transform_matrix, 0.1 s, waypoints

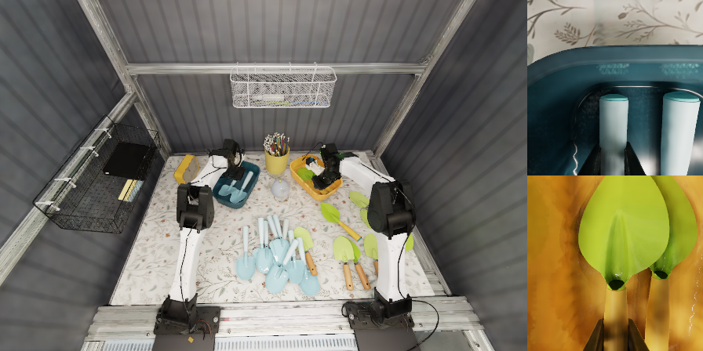R 496 -198 46, 26 13 -96, 53 -85 3, 22. L 576 183 27, 36 -13 -93, -39 -92 -2, 21. Camera -49 60 799, 63 -1 -78, -2 -100 -1
right matrix: 0.806 0.530 0.264 0.496 0.515 -0.847 0.130 -0.198 0.293 0.031 -0.956 0.046; gripper: 0.022
left matrix: 0.849 -0.390 0.357 0.576 -0.368 -0.921 -0.130 0.183 0.379 -0.021 -0.925 0.027; gripper: 0.021

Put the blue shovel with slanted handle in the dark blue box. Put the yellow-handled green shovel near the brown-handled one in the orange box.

right matrix: 0.797 0.543 0.265 0.496 0.514 -0.840 0.173 -0.193 0.317 -0.002 -0.948 0.037; gripper: 0.000
left matrix: 0.838 -0.394 0.378 0.580 -0.366 -0.919 -0.146 0.180 0.405 -0.016 -0.914 0.026; gripper: 0.000
